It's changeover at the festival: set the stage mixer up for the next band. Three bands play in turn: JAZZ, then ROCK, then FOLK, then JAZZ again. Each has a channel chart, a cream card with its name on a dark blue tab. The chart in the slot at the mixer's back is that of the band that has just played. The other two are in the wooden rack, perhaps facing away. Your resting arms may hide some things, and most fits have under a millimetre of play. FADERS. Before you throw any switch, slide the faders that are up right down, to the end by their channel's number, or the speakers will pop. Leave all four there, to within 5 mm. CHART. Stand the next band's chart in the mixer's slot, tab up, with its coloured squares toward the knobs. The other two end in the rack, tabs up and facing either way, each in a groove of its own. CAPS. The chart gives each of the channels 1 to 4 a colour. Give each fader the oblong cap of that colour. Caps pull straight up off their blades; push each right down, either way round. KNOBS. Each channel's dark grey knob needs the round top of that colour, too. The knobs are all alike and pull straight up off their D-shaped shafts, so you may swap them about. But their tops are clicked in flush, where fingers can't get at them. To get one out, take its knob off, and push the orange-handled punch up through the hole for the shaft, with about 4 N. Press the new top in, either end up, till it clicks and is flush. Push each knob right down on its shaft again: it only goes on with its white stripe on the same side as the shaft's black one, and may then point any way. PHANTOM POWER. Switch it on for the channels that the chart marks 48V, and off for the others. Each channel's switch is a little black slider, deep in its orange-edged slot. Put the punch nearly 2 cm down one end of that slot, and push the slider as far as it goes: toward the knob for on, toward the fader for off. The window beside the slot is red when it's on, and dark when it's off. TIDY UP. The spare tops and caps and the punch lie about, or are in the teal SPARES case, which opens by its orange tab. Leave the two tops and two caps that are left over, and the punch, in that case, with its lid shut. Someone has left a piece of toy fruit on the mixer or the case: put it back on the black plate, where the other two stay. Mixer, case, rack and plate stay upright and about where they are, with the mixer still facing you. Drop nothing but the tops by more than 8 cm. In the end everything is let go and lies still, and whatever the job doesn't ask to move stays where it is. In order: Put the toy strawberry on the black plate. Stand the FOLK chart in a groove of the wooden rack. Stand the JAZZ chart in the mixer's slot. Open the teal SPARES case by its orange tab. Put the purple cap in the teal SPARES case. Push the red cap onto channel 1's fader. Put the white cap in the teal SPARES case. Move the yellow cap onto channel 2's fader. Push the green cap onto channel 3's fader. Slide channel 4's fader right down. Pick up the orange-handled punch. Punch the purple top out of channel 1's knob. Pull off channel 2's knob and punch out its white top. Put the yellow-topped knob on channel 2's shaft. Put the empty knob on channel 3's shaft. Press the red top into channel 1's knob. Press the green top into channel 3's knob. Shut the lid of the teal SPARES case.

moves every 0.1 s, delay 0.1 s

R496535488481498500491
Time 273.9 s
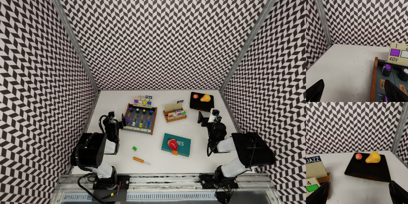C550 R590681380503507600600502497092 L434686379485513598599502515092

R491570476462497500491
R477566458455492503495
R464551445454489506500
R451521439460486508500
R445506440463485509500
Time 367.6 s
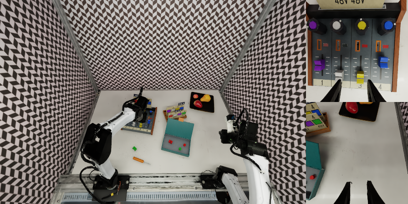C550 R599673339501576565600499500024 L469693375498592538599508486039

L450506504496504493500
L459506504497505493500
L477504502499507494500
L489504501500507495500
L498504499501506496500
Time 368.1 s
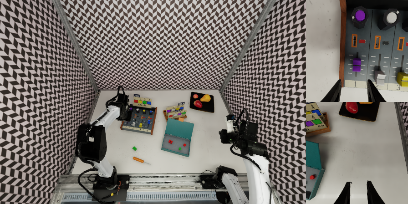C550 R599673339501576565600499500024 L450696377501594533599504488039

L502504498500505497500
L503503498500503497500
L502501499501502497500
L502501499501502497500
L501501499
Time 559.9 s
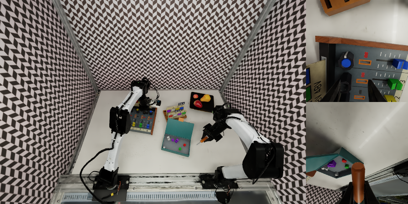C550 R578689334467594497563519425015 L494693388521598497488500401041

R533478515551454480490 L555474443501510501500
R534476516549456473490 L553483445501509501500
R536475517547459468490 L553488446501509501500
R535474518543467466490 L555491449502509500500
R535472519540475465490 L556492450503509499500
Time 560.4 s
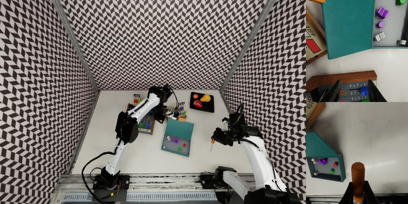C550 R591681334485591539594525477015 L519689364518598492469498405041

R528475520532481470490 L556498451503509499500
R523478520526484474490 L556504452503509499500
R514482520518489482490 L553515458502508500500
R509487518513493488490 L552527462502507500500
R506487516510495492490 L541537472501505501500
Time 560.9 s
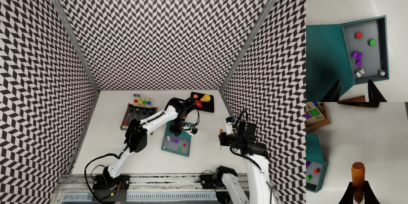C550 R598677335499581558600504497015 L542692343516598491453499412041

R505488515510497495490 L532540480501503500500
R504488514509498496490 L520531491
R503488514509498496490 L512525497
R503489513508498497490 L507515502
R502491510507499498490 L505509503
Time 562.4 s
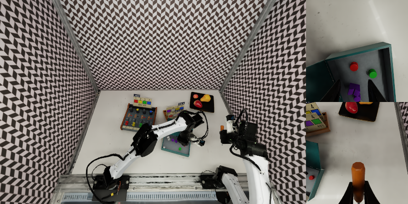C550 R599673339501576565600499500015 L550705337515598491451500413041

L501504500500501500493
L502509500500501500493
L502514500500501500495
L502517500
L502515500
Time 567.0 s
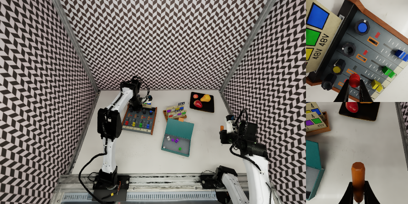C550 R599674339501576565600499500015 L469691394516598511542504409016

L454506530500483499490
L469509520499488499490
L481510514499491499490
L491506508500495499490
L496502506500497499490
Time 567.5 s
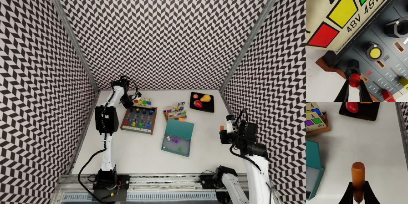C550 R599674339501576565600499500015 L455699401514599509556500417016

L499496505
L500495505
L500495504
L500495504
L500495504
L500495504
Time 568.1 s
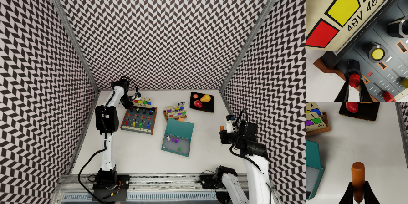C550 R599674339501576565600499500015 L455699402514598510556500417016

L499495502
L499495501
L499495501
L499495501
L500495501
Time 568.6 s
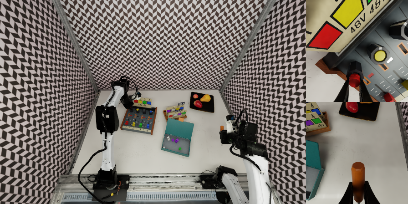C550 R599674339501576565600499500015 L455699403514598510557500418016

L500497500
L500497500
L500498500
L500498500
L500498499
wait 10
L500498499
L500498498
L501499498
L501499498
hold
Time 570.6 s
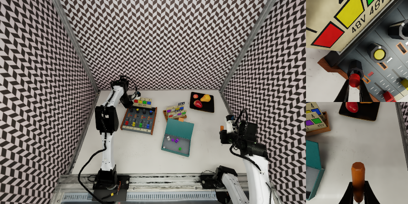C550 R599674339501576565600499500015 L455697403515598511557501418016

L501502499
L501502499
hold
hold
hold
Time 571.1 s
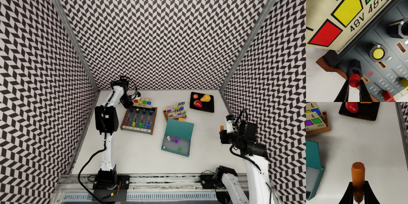C550 R599674339501576565600499500015 L455698402515598510557500418016

L500501501
L500502501
L500503501
L501504501
L500504501
L500504502500500501490
L500504503
L500506502499500501490
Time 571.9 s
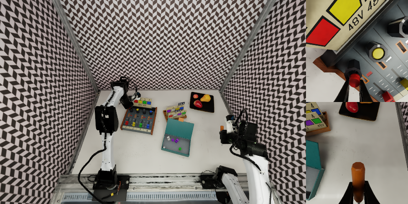C550 R599674339501576565600499500015 L455699402515598510557500418016

L499506503
L499506503
L499505503
L499505503
L499505504
L499506503
L499507502
L499510500
L499508500
L499504499
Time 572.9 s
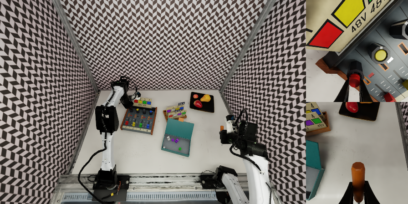C550 R599674339501576565600499500015 L455700402515598510557500418016

hold
hold
hold
L499499500500499500514
L499499500500499500512
L500499500500500500510
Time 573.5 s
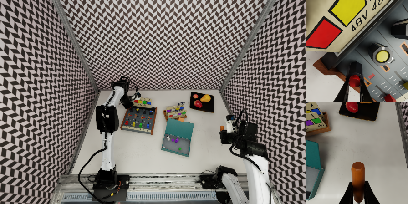C550 R599674339501576565600499500015 L455700402514599509558500418027

hold
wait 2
L500495497500501500500
L499492495499503500500
L501488498499510505500
L503484502500516510500
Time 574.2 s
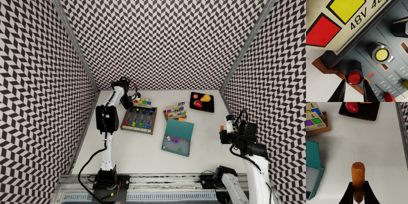C550 R599674339501576565600499500015 L454699402513599508557499418027

L504491502500521513500
L506503495496523515500
L502511490493517511500
L498510492494510507500
L496507493496505504500
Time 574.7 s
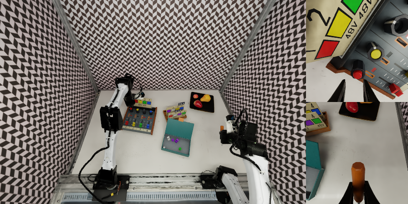C550 R599674339501576565600499500015 L457695404503600508538507408027

L497504496498503503500
L498504498499503502500
L498504497498502501500
L499504498
L500503497
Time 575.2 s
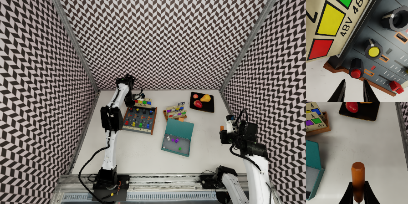C550 R599674339501576565600499500015 L456695403501600507536507407027

L500503498
L500502500
L500502500
hold
hold
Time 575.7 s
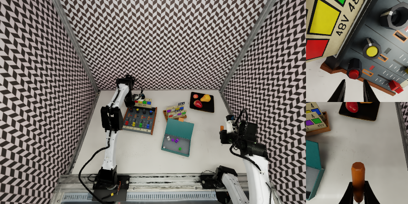C550 R599674339501576565600499500015 L456696403500600505535505406027

hold
hold
L500499501501500500473
L500499501501500500473
L500499501501500500491
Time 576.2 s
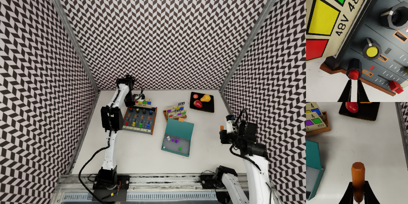C550 R599674339501576565600499500015 L456696403500600505535505406000

hold
hold
hold
L500501501
L499503500
L498506499
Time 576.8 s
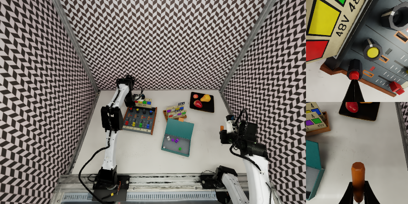C550 R599674339501576565600499500015 L456698403500600505535505406000

L498508499500500500500
L498507500500500500500
L498507500500500500500
L498510498499500500500
L498512498498500500500
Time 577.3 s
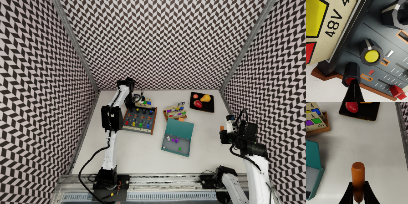C550 R599674339501576565600499500015 L456701401500600503535503406000

L498509499
L499505500499500500500
L499497502501500500500
L499489504502500500500
L499486504
L499483504
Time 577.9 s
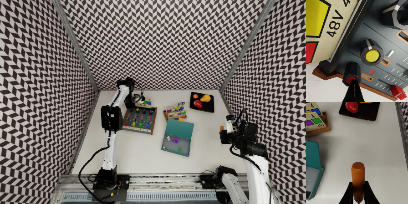C550 R599674339501576565600499500015 L456698403500600506535506406000

L498491500
L498500496
L498505495497500500500
L498506496
L498505497
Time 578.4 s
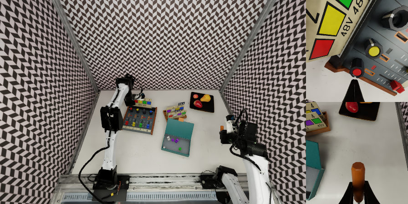C550 R599674339501576565600499500015 L456696403501600507535507406000

L498503499
hold
hold
hold
hold
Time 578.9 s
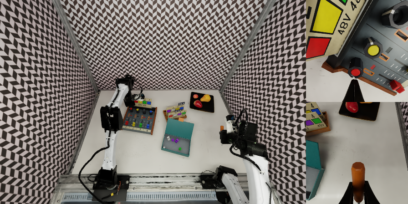C550 R599674339501576565600499500015 L456696403500600507535506406000

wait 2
L504497497499502500534
L507493494499503500534
L520486483499509499522
L532480474499515498500
L550478460499523497500
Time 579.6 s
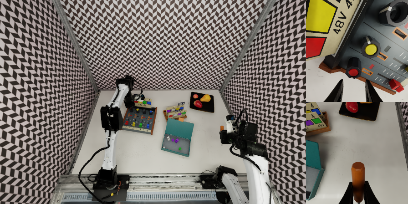C550 R599674339501576565600499500015 L457697401500600503532503405034

L562471453502528495500
L567473450504531494500
L568478452504531493500
L566486454504531493500
L565492453503531493500
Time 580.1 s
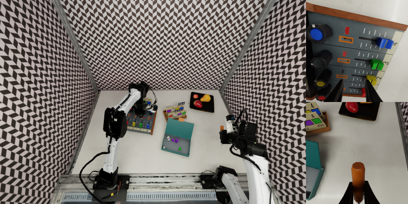C550 R599674339501576565600499500015 L480694381503600497495497400034

L564495451502531493500
L564494451502531492500
L564494452502530492500
L564495450501530492500
L563497449501530492500
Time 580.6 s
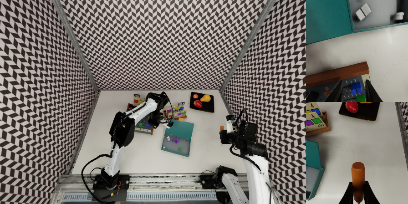C550 R599674339501576565600499500015 L506697360506600493455496411034

L562501448500530493500
L560507449499529493500
L560512451498529494500
L554515459498525495500
L548513464498522495500
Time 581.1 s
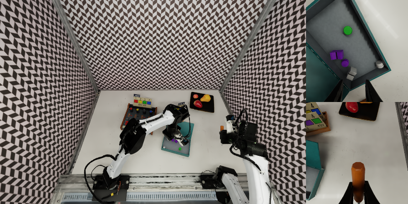C550 R599674339501576565600499500015 L533702338507599488421498439034

L533509475499515496500
L522505484499510496500
L512500491499506497500
L509496496499503497500
L507495497500502497500
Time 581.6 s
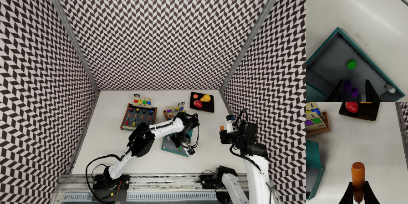C550 R599674339501576565600499500015 L541706332507599486413499450034

L505496497
L504496496
L503496497
L503496497
L503497497
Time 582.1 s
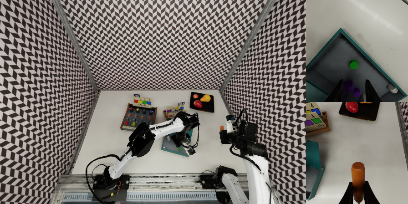C550 R599674339501576565600499500015 L541706332508599486413500450034

L502497497
L502497498
L501497499
L500497500
L500497500
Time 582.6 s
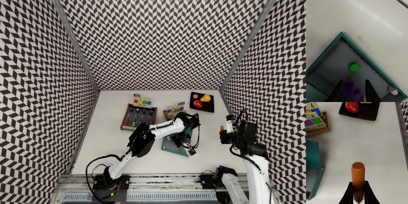C550 R599674339501576565600499500015 L542705331509598485413501451034

L500497500
L500497500
L500497501
L500498501
L500498500
L500497500
L500498500
L500498500
L500498500
L500498501
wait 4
L500504500500498500500
L501510499500496500500
L501515498500496500500
L501519497499496500500
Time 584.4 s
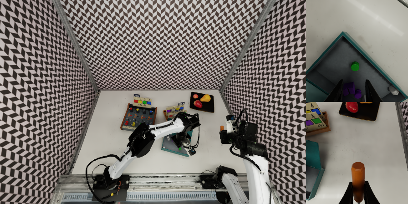C550 R599674339501576565600499500015 L542706331510598486413501450034

L502518497500496500500
L503516498500496500500
L503514498500496500500
L502512499500497500500
L501513499
